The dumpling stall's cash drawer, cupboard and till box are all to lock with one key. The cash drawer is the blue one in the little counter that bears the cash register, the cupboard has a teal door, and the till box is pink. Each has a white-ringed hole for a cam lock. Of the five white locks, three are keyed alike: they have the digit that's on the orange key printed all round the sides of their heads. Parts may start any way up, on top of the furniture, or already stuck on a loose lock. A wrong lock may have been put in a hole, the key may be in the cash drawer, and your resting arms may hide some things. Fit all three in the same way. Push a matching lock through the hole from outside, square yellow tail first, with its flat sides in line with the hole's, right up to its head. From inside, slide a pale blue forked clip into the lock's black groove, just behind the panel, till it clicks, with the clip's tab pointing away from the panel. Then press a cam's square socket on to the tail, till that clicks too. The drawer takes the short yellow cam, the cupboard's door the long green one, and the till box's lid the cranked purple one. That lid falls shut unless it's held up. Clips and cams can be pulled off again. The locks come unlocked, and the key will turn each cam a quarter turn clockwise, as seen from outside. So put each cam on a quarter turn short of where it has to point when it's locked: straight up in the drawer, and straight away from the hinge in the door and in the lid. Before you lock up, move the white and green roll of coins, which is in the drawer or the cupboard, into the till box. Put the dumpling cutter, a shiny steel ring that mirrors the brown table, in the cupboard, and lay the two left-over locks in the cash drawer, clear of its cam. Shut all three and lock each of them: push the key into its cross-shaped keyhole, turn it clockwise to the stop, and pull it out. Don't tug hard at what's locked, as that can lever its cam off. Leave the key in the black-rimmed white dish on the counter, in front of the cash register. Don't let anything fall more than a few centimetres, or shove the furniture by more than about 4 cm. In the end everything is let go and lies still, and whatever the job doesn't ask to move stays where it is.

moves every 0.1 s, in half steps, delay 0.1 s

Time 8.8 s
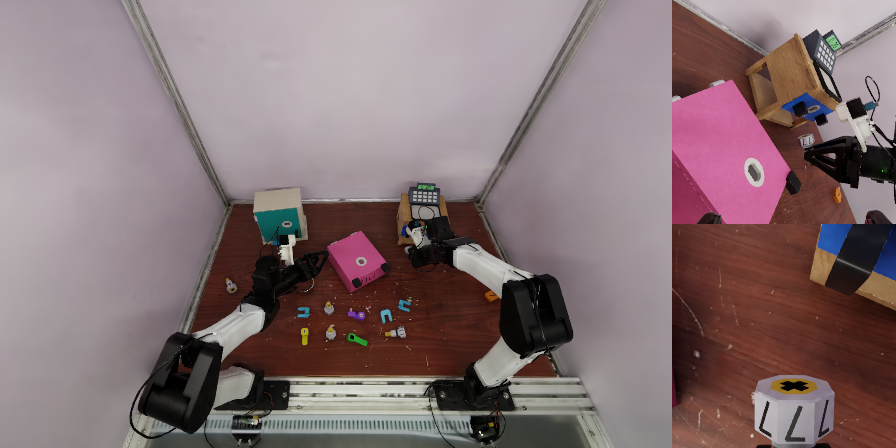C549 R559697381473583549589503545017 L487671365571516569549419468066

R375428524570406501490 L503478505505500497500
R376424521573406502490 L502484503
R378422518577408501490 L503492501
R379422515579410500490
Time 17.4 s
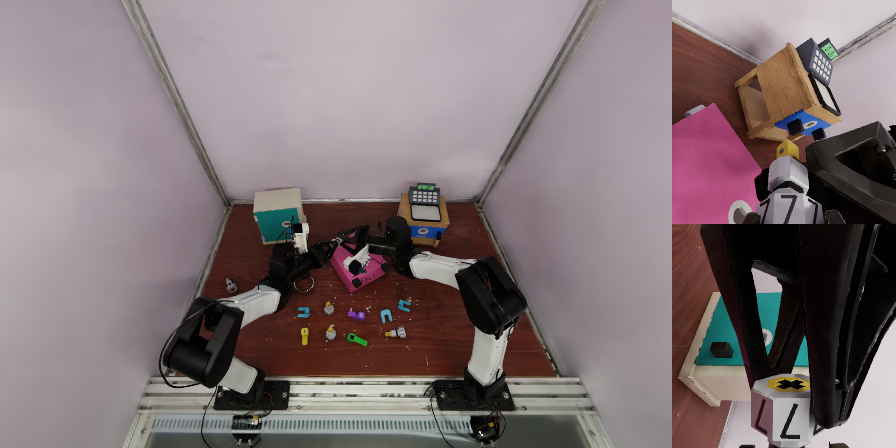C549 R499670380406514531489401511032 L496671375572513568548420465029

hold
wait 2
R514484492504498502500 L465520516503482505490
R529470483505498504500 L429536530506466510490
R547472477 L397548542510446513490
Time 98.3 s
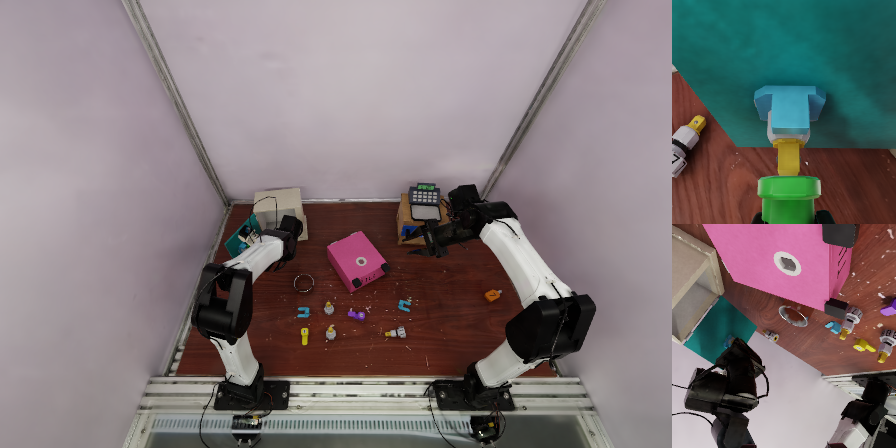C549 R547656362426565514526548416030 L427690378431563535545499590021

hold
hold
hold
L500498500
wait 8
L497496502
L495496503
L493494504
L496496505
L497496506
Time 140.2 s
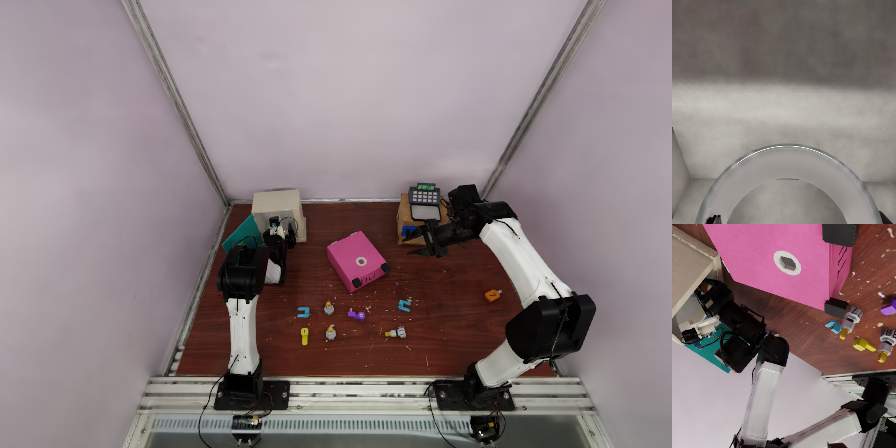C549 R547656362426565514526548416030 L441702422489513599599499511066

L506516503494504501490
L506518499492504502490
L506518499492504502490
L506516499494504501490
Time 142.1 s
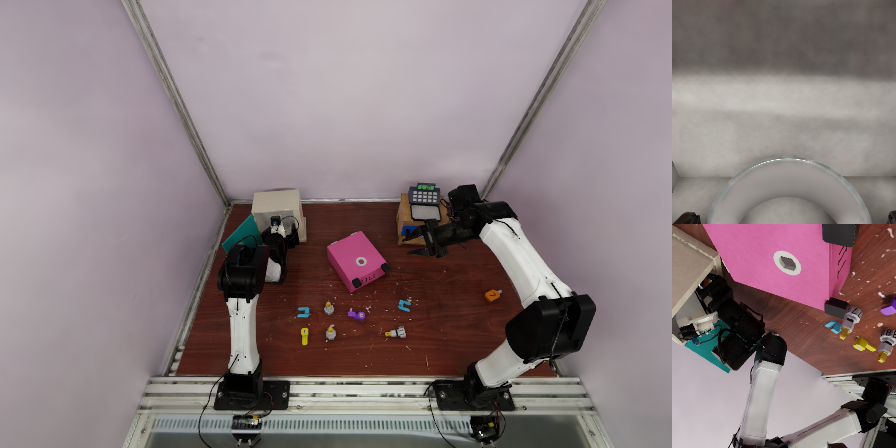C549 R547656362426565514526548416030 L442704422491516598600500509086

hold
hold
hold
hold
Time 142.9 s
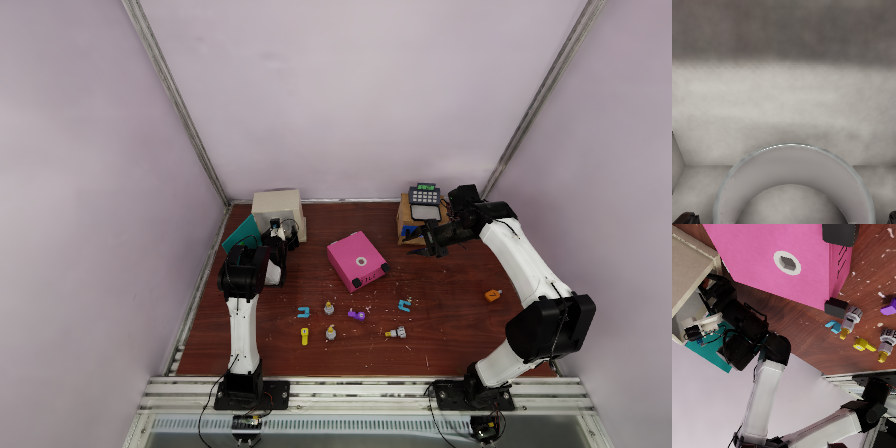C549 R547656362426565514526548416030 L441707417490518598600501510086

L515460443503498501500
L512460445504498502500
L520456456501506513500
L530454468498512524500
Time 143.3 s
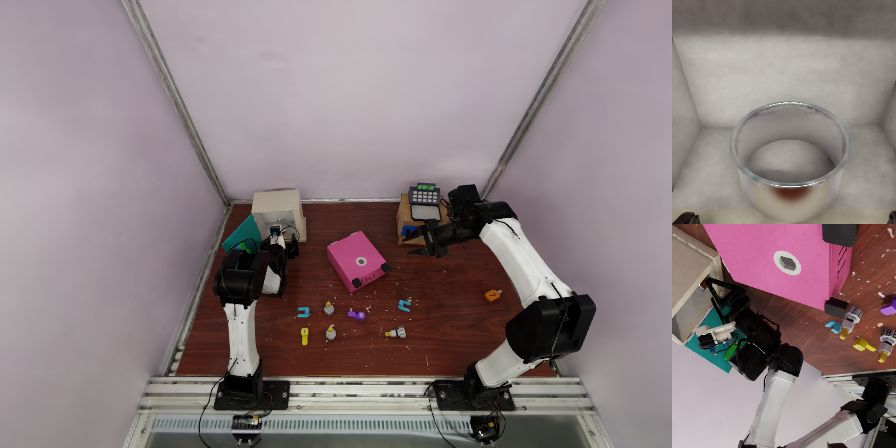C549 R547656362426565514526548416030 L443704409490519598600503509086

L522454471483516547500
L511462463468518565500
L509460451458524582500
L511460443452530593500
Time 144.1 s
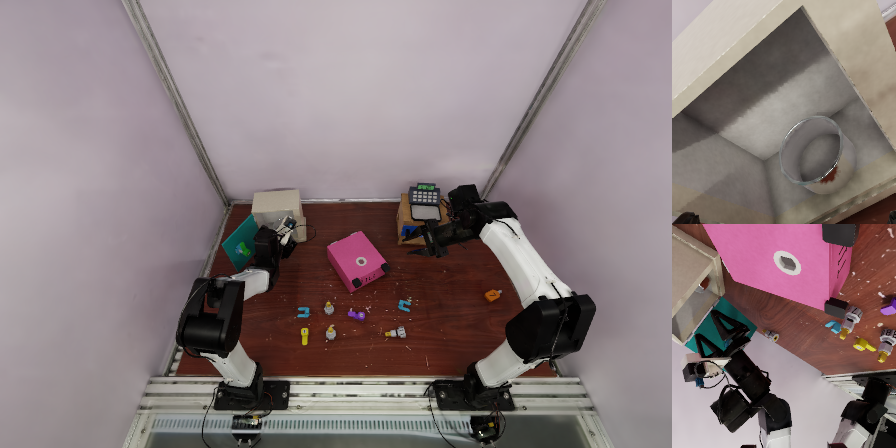C549 R547656362426565514526548416030 L443680400495537593573565478086

L418480416420532526460
L419486401413522490460
L433488389416506454476
L450486383419492432500
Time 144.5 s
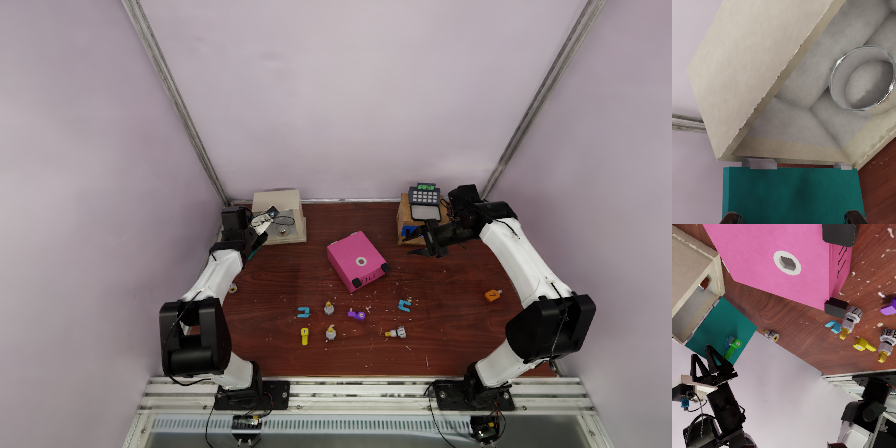C549 R547656362426565514526548416030 L423668394496561579566561456045

L471506383421486423500
L481526384419482420500
L493532393428484428500
L497522407439486436500
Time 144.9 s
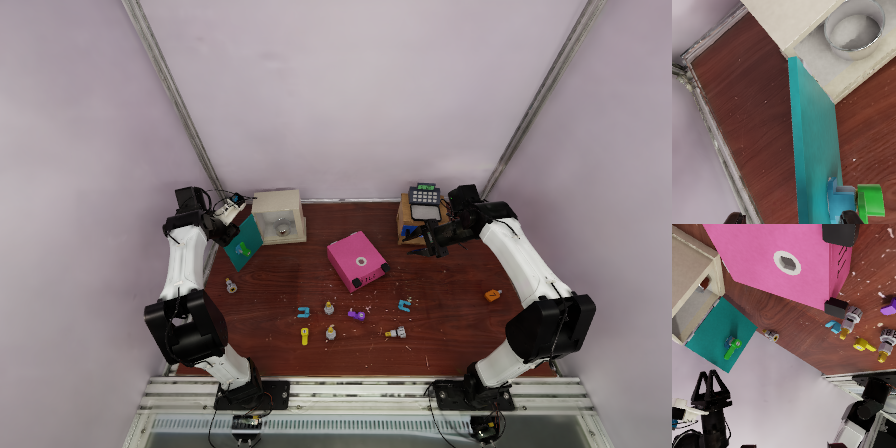C549 R547656362426565514526548416030 L410664385510580559584525451044

L504512431458488452500
L503504454473490465500
L516502463481496476500
L523498473488502484500
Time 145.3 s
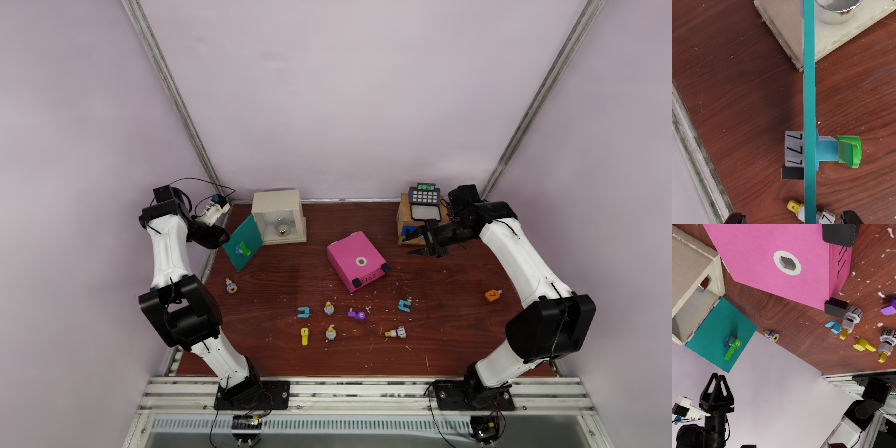C549 R547656362426565514526548416030 L405665380519586548589506454044

L525498476490504487500
L525498479493504488500
L521498481494502490500
L521500481494502490500
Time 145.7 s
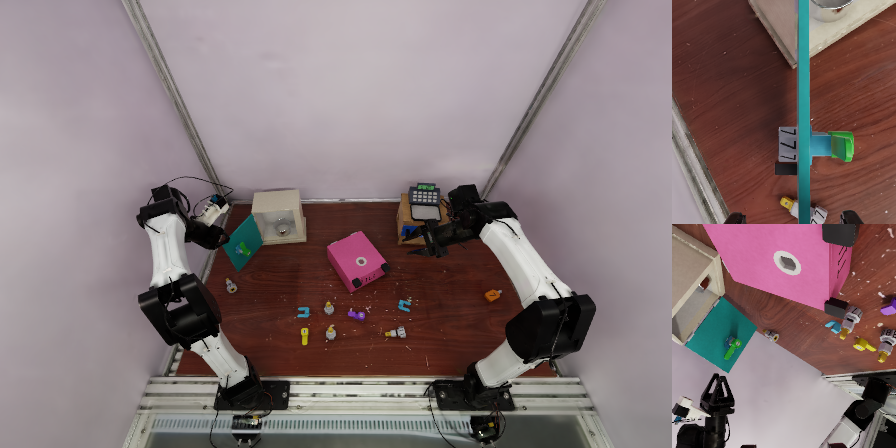C549 R547656362426565514526548416030 L406665379520586547589504454044

L520500479494502490500
L518500483495502491500
L513498486496500493500
L508498491
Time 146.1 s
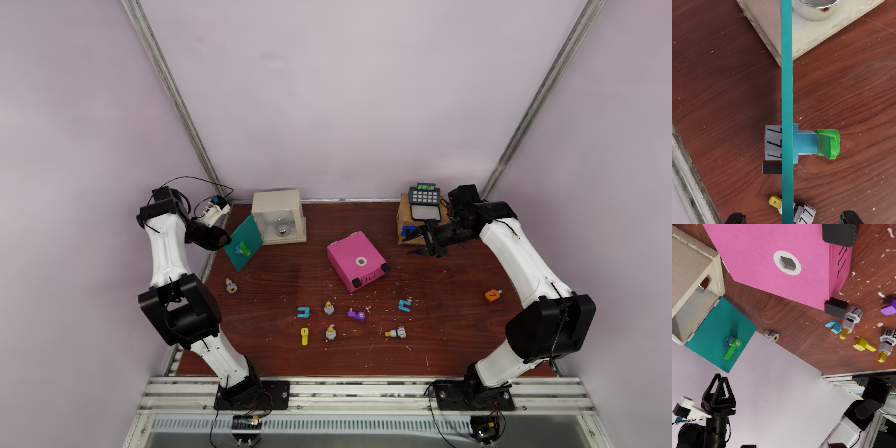C549 R547656362426565514526548416030 L408666378524586545588500453044

L503496494
L501496497
L501496497
L499496498
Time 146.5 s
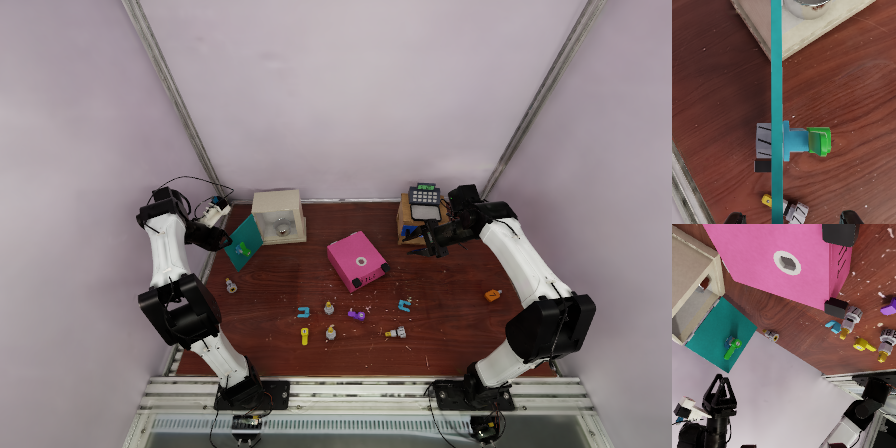C549 R547656362426565514526548416030 L409666377525586544588499453044

L499496498
L501496497
hold
hold
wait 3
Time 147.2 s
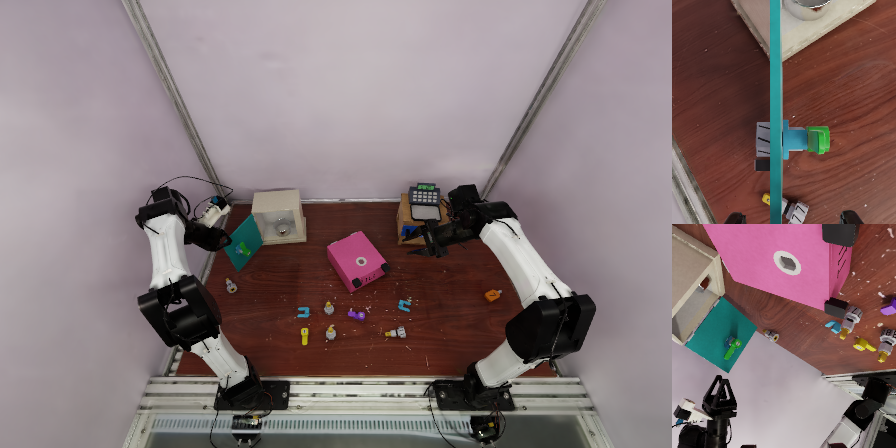C549 R547656362426565514526548416030 L409665377525586545588499453044

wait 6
L501516518501504506500
L503528533504508511500
L505540541504504511500
L507548547505498509500
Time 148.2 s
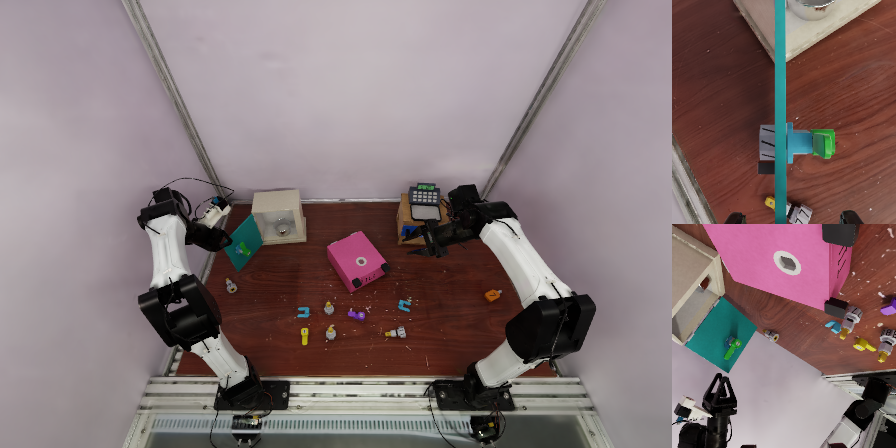C549 R547656362426565514526548416030 L409668379524586546588501452044

L511544535502478503468
L511536523503458501468
L523518508503440501483
L531494501508428502500
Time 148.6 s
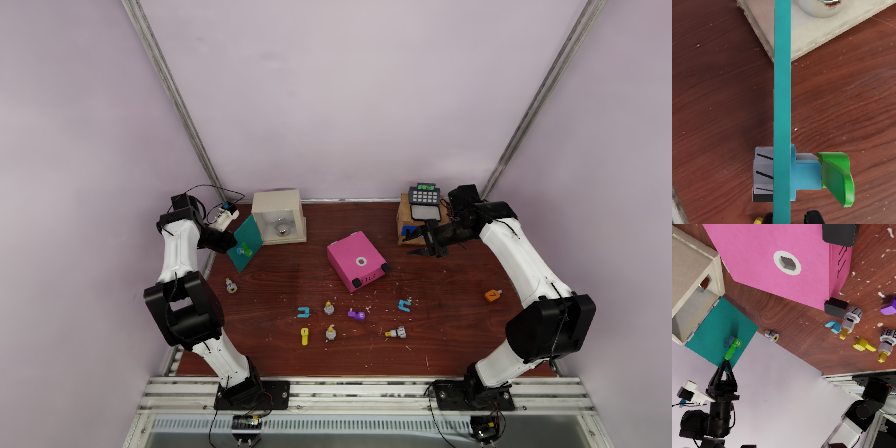C549 R547656362426565514526548416030 L413677380518587545594499465012

L538480501511422503500
L538482501511420503500
L535488505506418503500
L535496508503416501500
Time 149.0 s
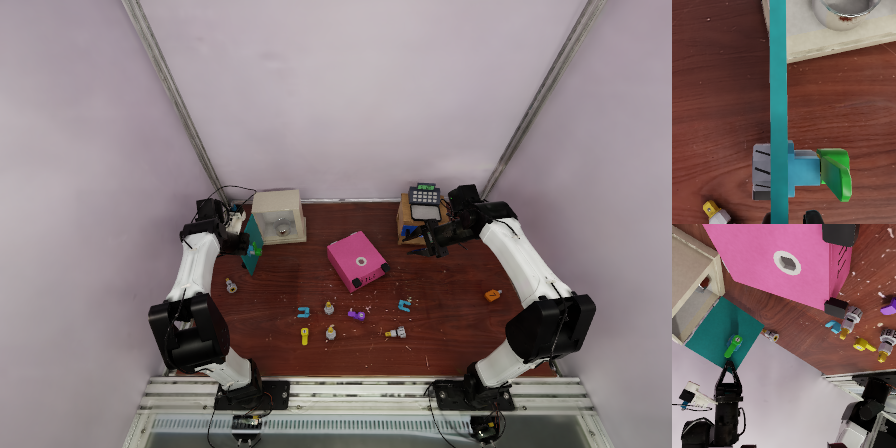C549 R547656362426565514526548416030 L423676377502586550600500497012

L536496509504416502500
L535496508504416502500
L534496510505418504500
L534496515503420505500
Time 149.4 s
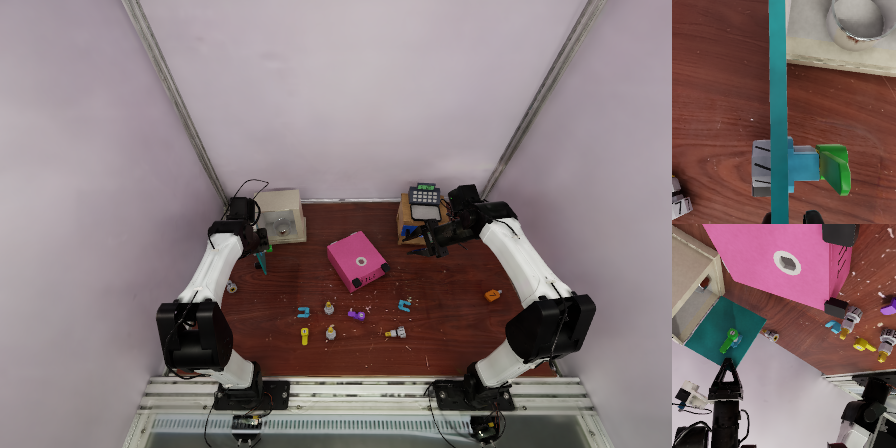C549 R547656362426565514526548416030 L434676378486587548595499531012

L530494524504428507500
L527494526504438507500
L520494526502456508500
L515494526502472508500
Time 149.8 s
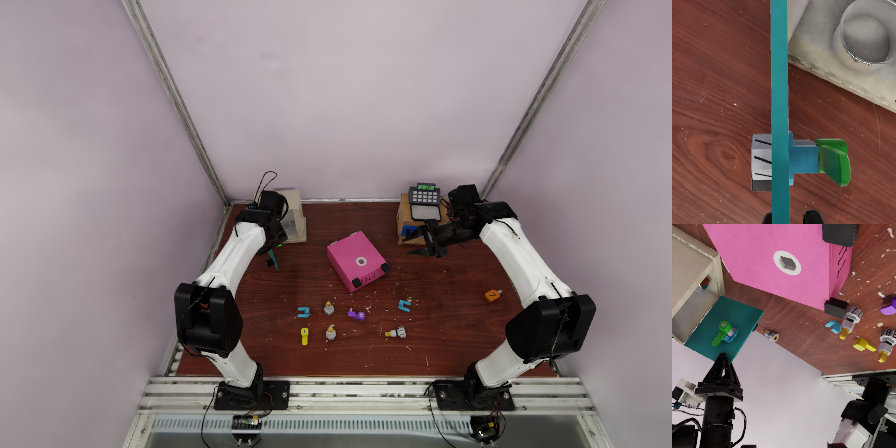C549 R547656362426565514526548416030 L442676382474587542583498555012

L499496519501484506500
L488500512499492505500
L484500509499496505500
L491500508499498505500
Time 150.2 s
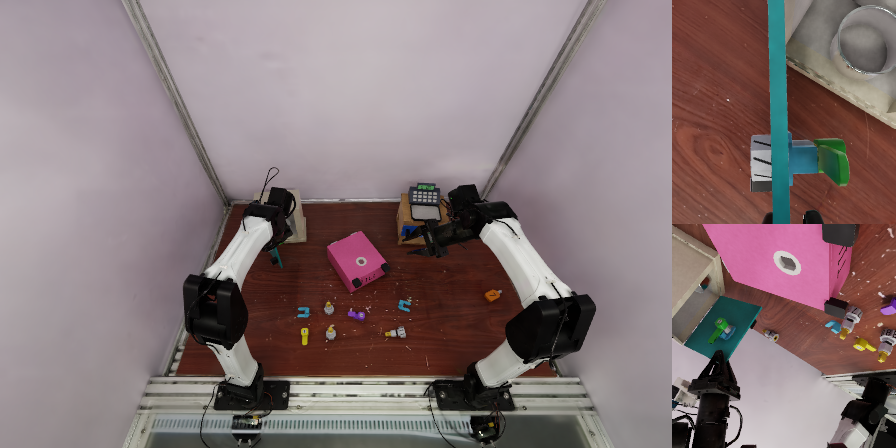C549 R547656362426565514526548416030 L443676383472587541581497559012

L492500509499498505500
L492500509499498505500
L489500509499498505500
L489500509499498505500
L491500508499498505500
L493500504499498505500
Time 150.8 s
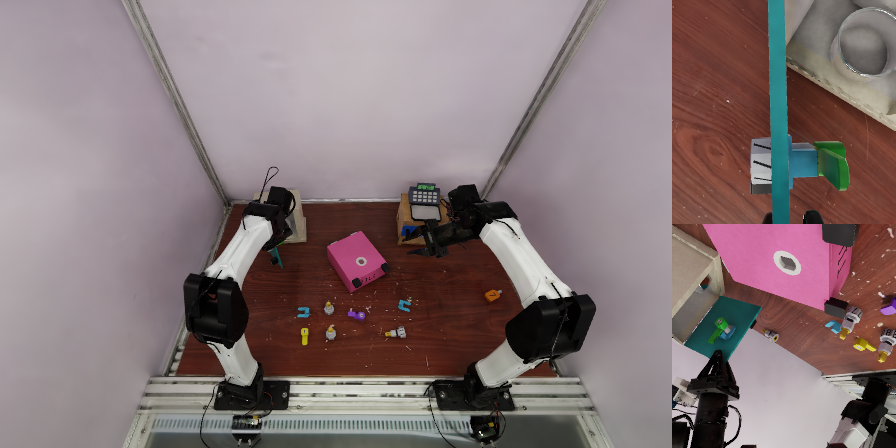C549 R547656362426565514526548416030 L443676384472587541580498560012

L495500503
L496498500
hold
hold
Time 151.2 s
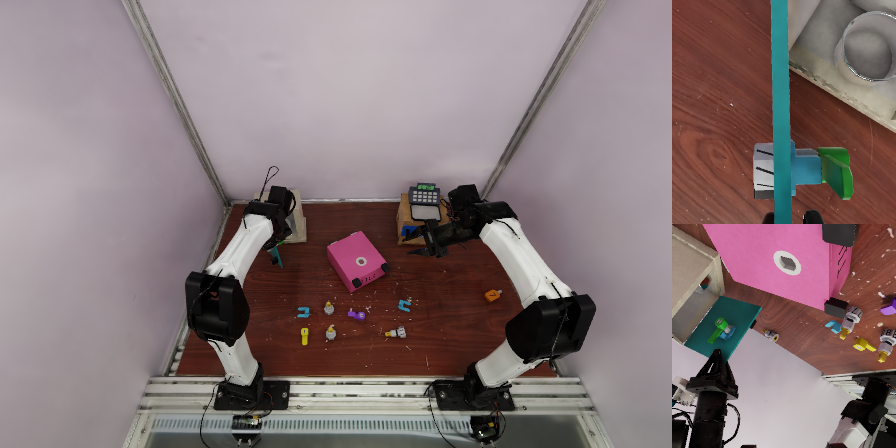C549 R547656362426565514526548416030 L442676384470587540580499560012

hold
hold
hold
L503500501500502500516
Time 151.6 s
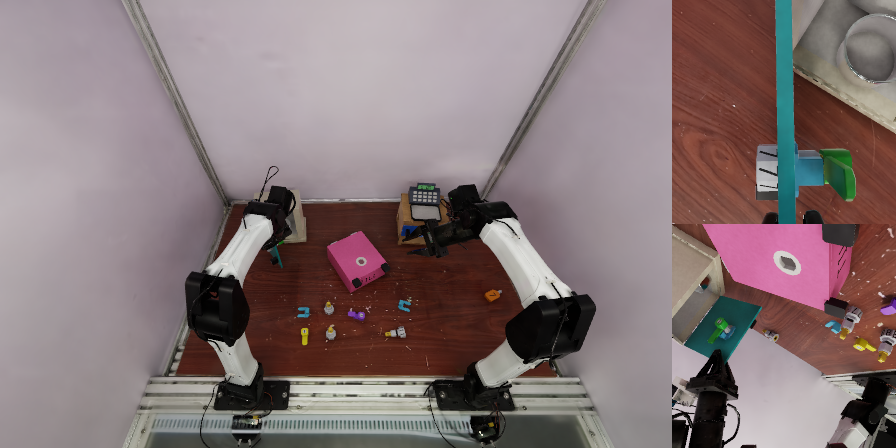C549 R547656362426565514526548416030 L442676384470586540580500560012

L502500499500502500516
L503500501500500500509
hold
hold
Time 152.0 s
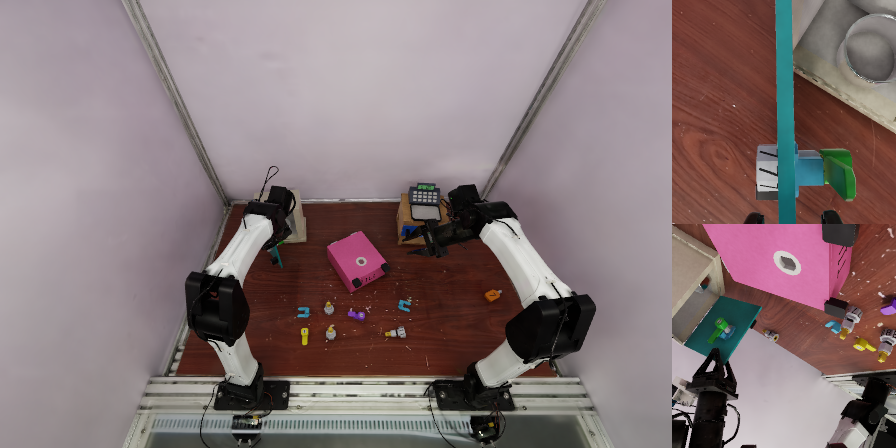C549 R547656362426565514526548416030 L442675384470586540580500560027

hold
L504484484
L508466470
L518444467500510496500
L526422469504522491500
L517418481516556484500
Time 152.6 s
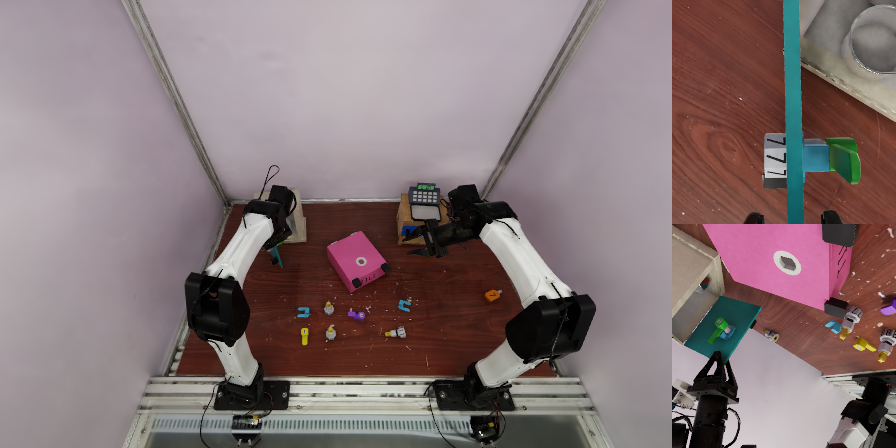C549 R547656362426565514526548416030 L443672382471587539581501559027

L506426487525586479500
L478460494532604488472
L457486506538612498472
L470514520547612510489
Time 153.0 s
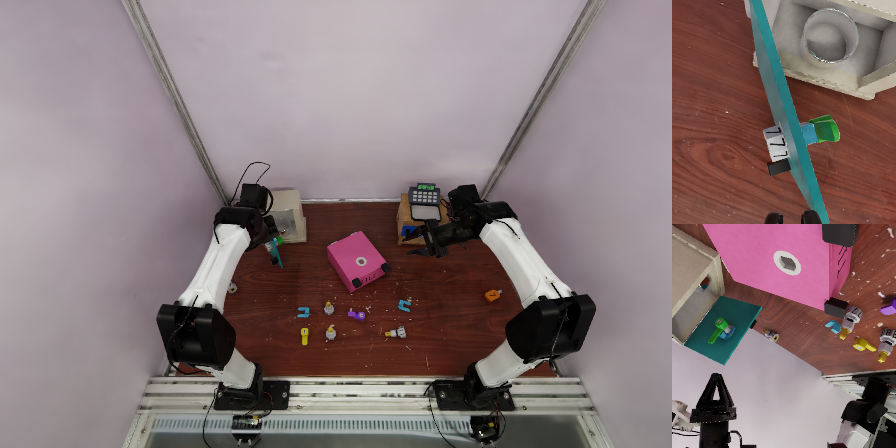C549 R547656362426565514526548416030 L436665378494584554596490526000

L489522532555610514500
L511516535561602513500
L521502536565594513500
L525490532560576511500
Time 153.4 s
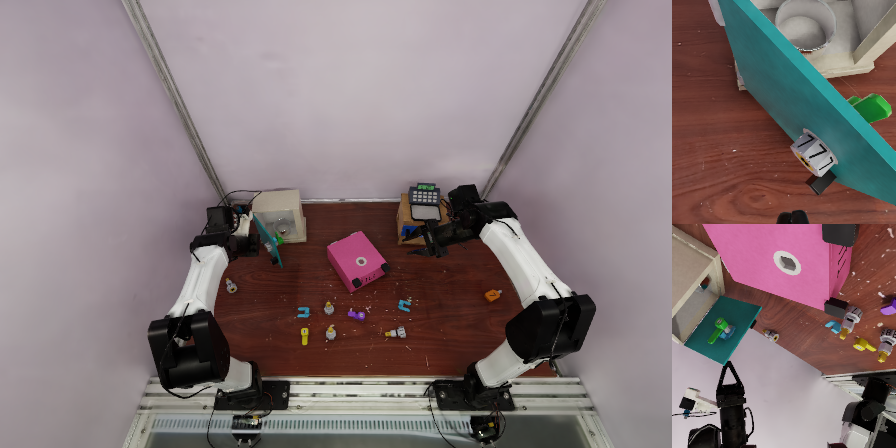C549 R547656362426565514526548416030 L430676379517576563598493482000

L525484523552560509500
L531480526538538506500
L534486527526522501500
L549488536517512497500
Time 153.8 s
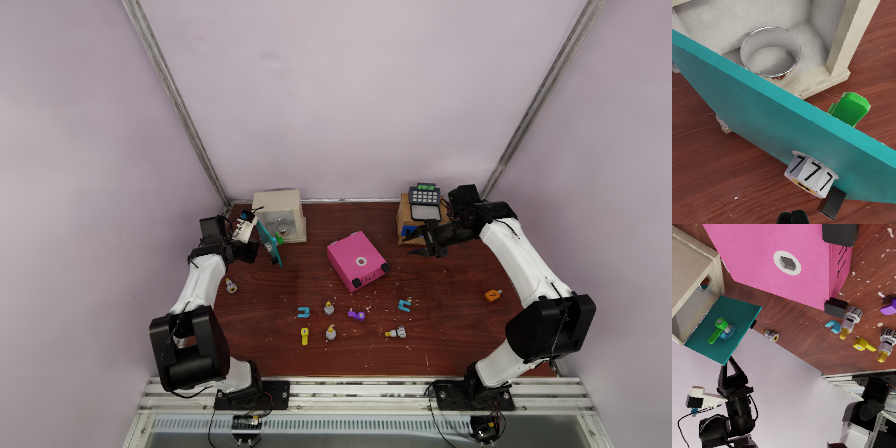C549 R547656362426565514526548416030 L431677382526566570593501464000

L562494543509506495500
L570498549506504494500
L564490558506502494500
L552476569510500494500
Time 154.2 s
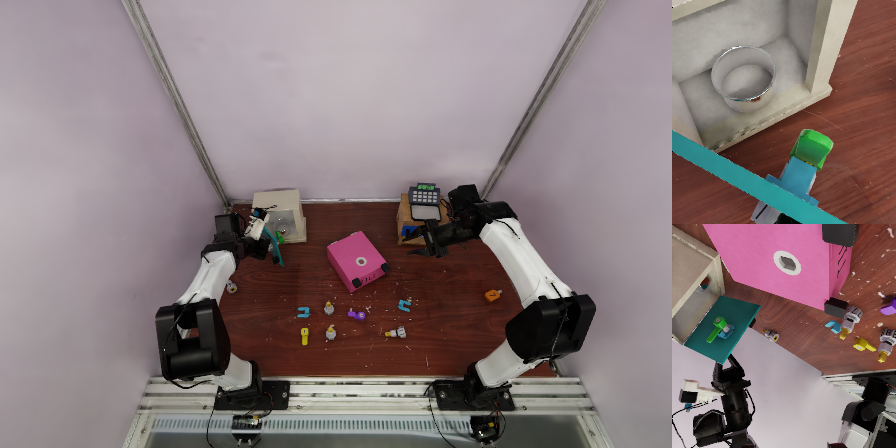C549 R547656362426565514526548416030 L440680387529567568592501460000

L547472577511502496500
L539472579511502496500
L535474577510502494500
L527476570510502494500
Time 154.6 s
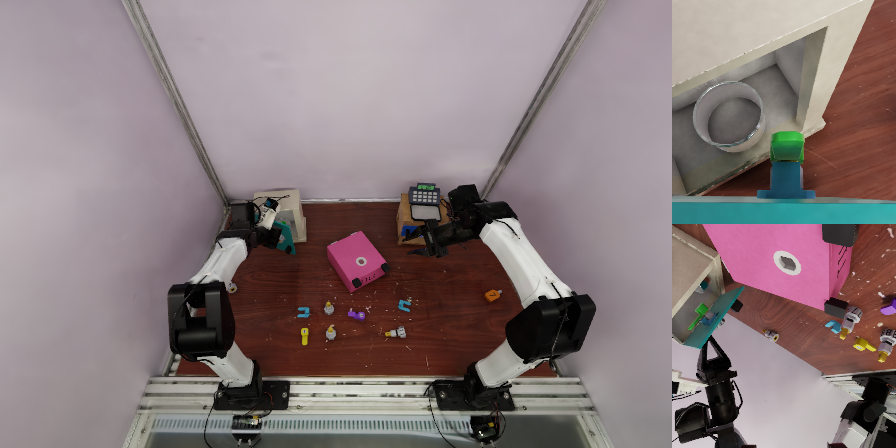C549 R547656362426565514526548416030 L447679399529567568592501460000

L522476561509504495500
L516478551509504495500
L513478543509504495500
L513484527507504496500
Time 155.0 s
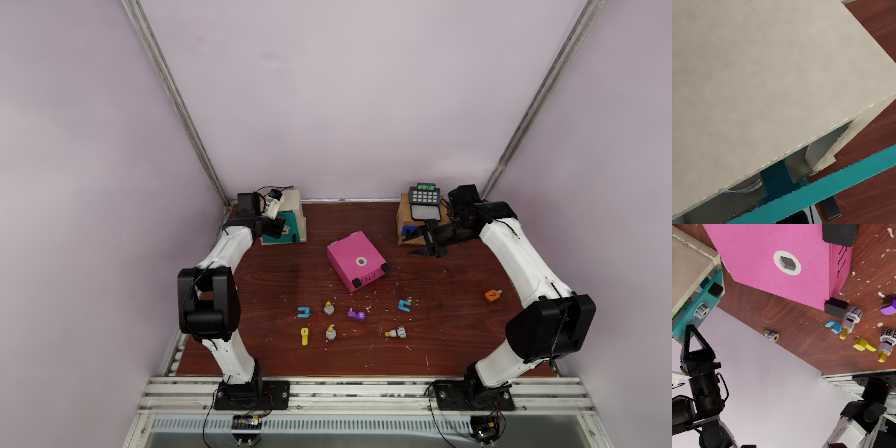C549 R547656362426565514526548416030 L448678407529566569592501460000

L514486515506504494500
L514486508506504494500
L515486505506504494500
L515486505506504494500
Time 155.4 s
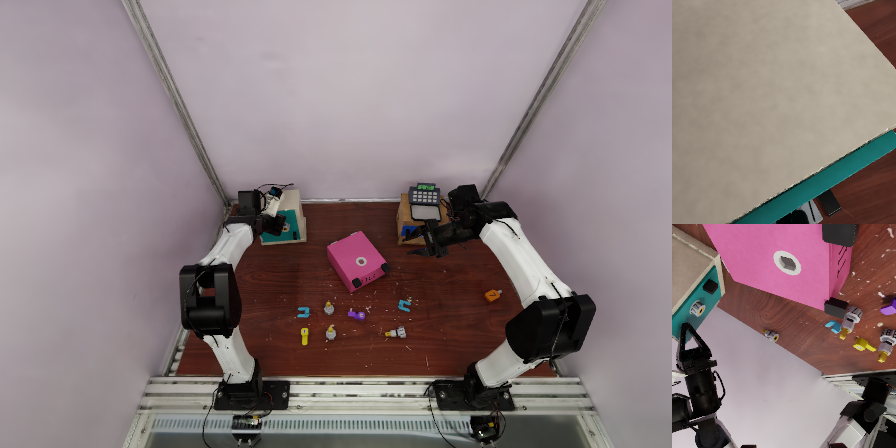C549 R547656362426565514526548416030 L448678408529566569592501460000

L513486506506504494500
L513486506506504494500
L513486506507504496500
L510488506505504497500
L506488506506502499500
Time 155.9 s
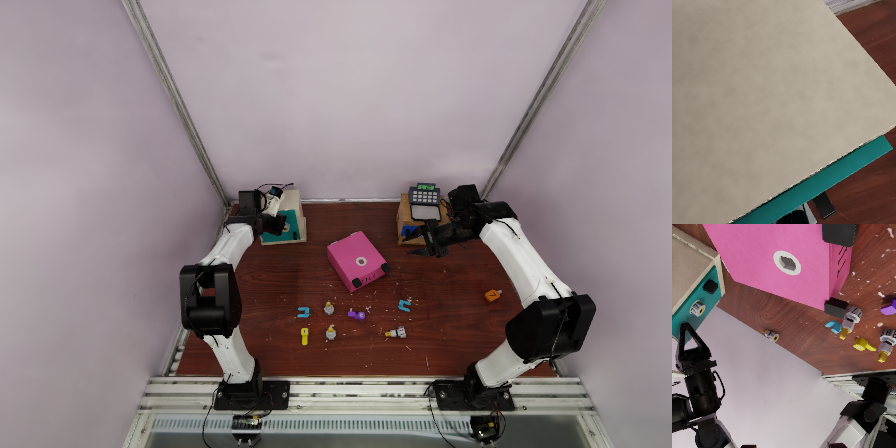C549 R547656362426565514526548416030 L449678408531565569591500459000

L503490505
L500492504
L500492504
L500492504
L500492504
L499494505
L499494505
L500494504
L499494505
L499494487
L500496468502498499500
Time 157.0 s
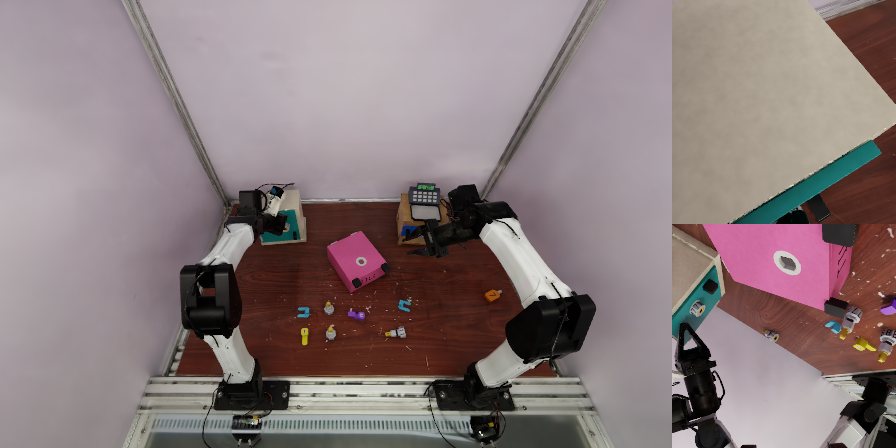C549 R547656362426565514526548416030 L450678408532564569591500459000

L479506436494486497500
L457520407479474496500
L434540383465456495500
L418556374455442494500
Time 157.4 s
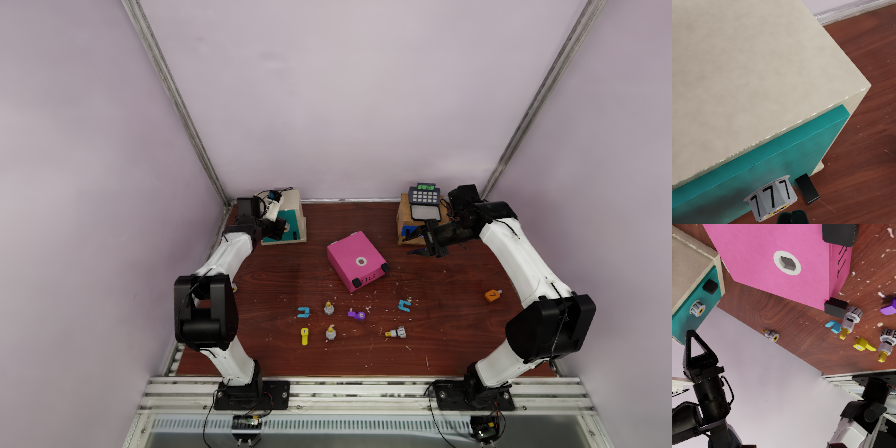C549 R547656362426565514526548416030 L449676400529562573593499464000

L397574363448430493500
L388584355446424494500
L386588349447422496540
L386588344448420498540
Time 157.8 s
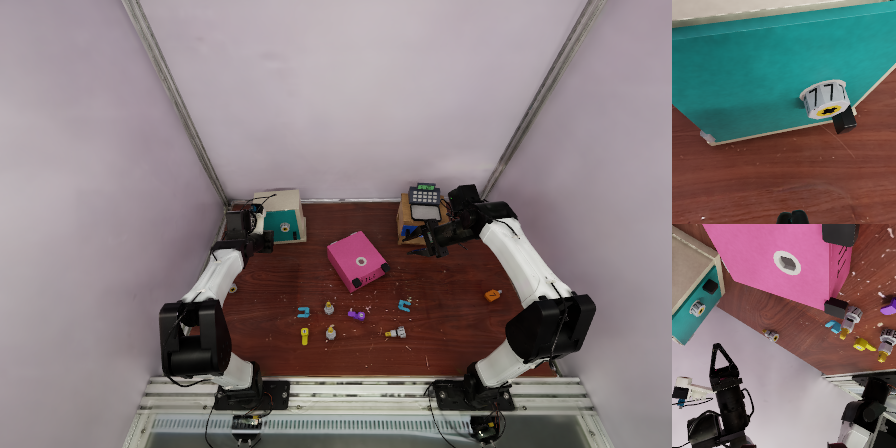C549 R547656362426565514526548416030 L435681385508571570600492497014

L390582342452418500540
L390580339454418501519
L401574342460422503511
L410570349463424503500
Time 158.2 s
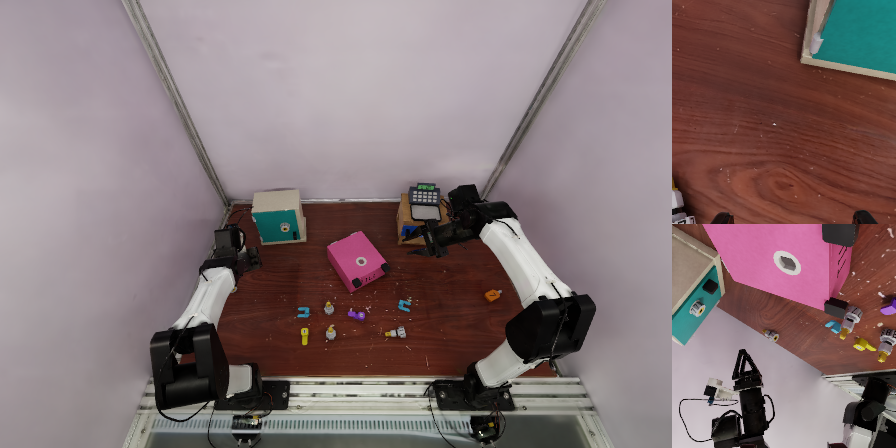C549 R547656362426565514526548416030 L420688368484578560594492534057

L430562367469436502500
L444556384473446502500
L461558414475466501500
L473560437476480498500
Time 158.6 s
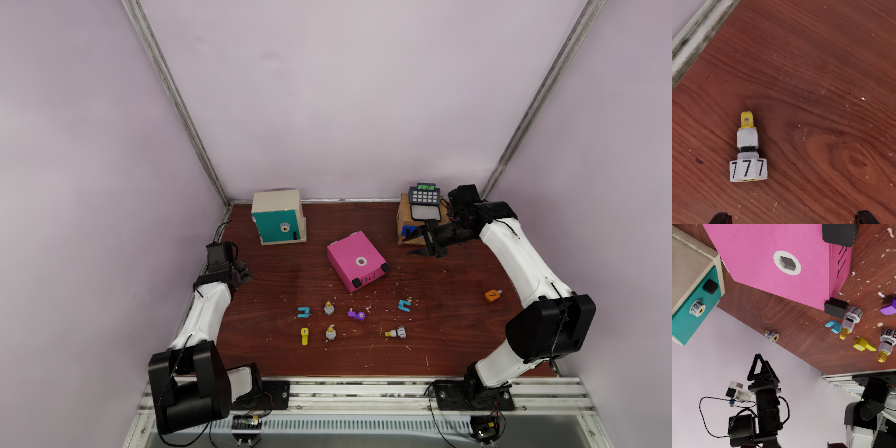C549 R547656362426565514526548416030 L411692357470580552582494557057

L481562455475490496500
L488566463472496496500
L494560462472498496500
L498550457474498495500
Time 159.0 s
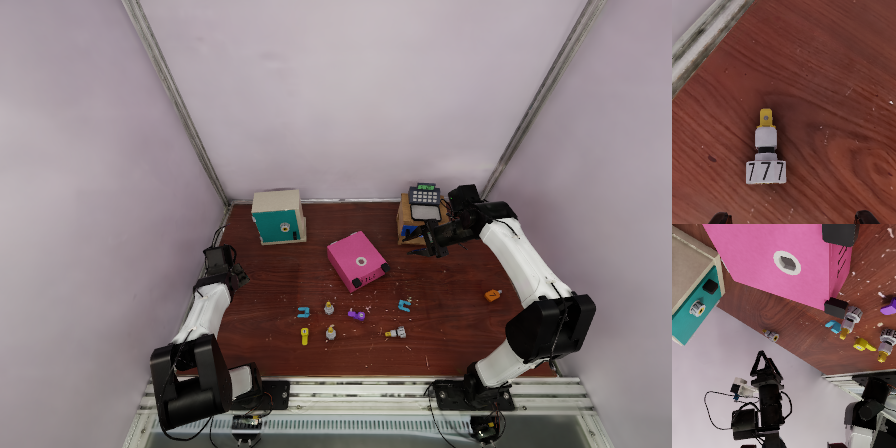C549 R547656362426565514526548416030 L409696358469581550581495559057

L499540454475498496500
L498538453475498496500
L499538450475498496500
L499538450475498496500
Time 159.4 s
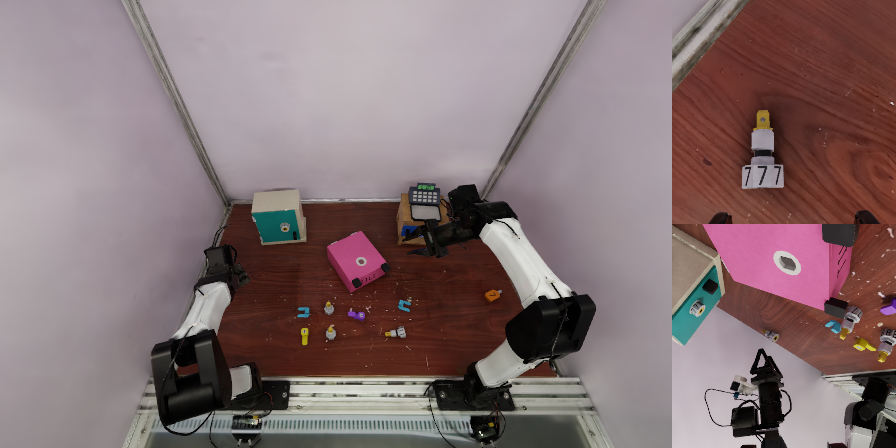C549 R547656362426565514526548416030 L409697358469581550581494559057

L501538451475498496500
L505534458477498497500
L504524467482500497500
L502516476487500498500
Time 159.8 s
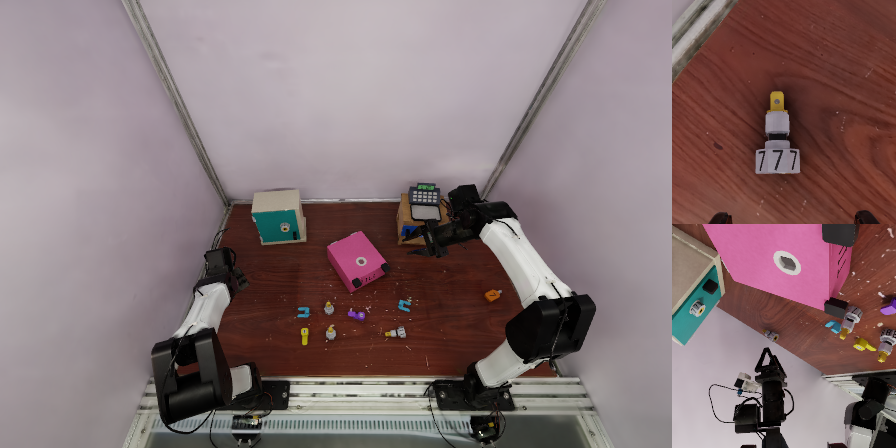C549 R547656362426565514526548416030 L409700354470585544580498559057

L501508486491498501500
L500504493
hold
hold
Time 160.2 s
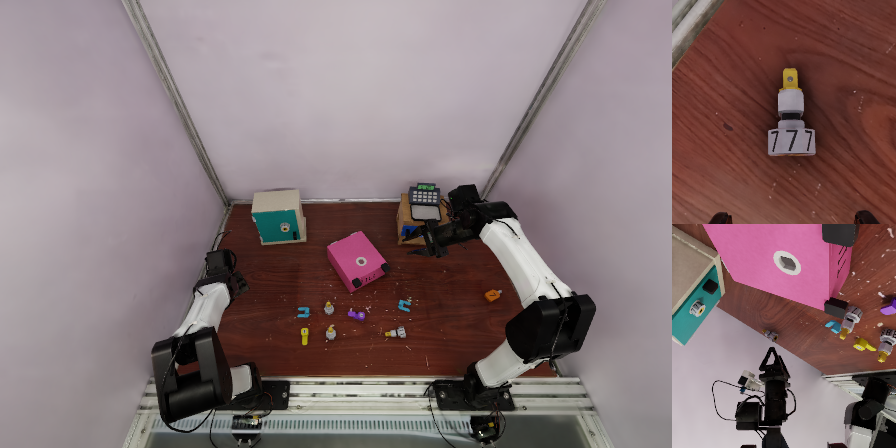C549 R547656362426565514526548416030 L409702351470587540580500560057

L500496504
L500496504
L500496504
L500496504
L500496504
L500496504
L500496504
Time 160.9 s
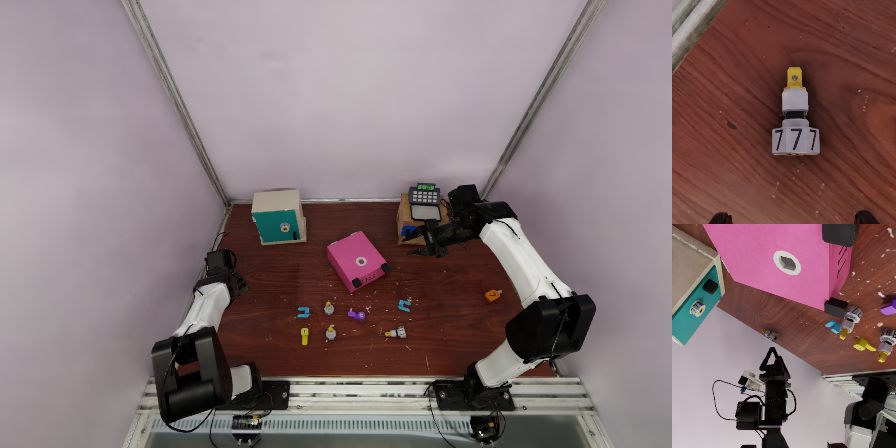C549 R547656362426565514526548416030 L409702351469586540580501561057

L500496504
L500496504
L500496504
L499496503
L494506517505502501500
L487516533508502502500
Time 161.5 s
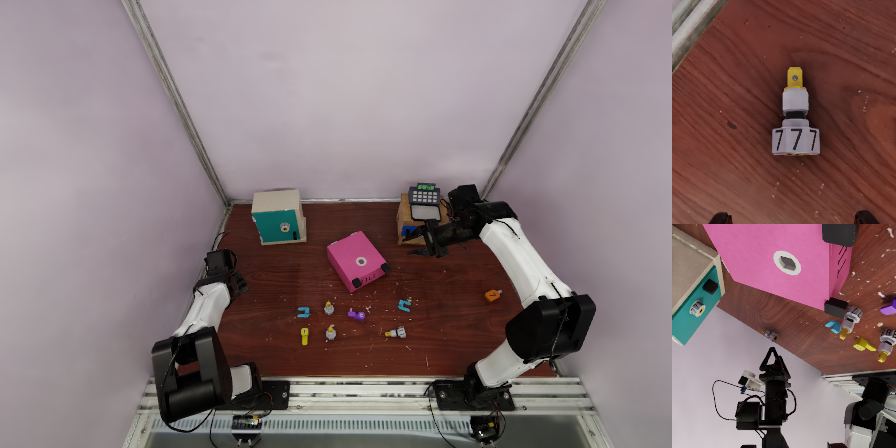C549 R547656362426565514526548416030 L409702351469586540579500561057

L482530541508502502500
L483534538507502500500
L488526530507502500500
L489524520
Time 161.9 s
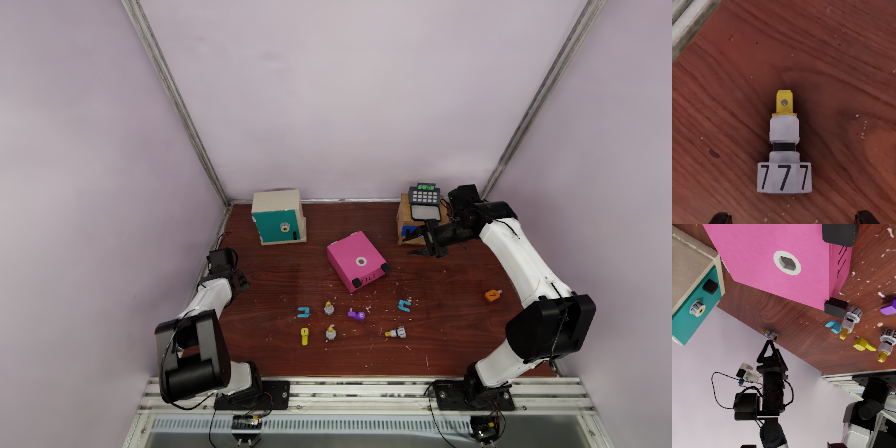C549 R547656362426565514526548416030 L407707357469586541579500561057

L489522513
L492526507500502500500
L494526501
L495526496
